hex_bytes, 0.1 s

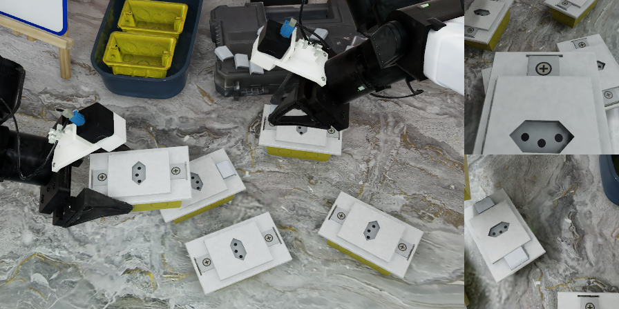R 66 577 438, -71 70 7, 15 5 99, 26. L -135 596 344, 82 56 11, 11 3 -99, 77. Camera 746, 1 84 54, 100 -1 0

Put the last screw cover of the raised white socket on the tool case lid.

7C88567E47E980881FFFF7CE8247B78257EC7E2979
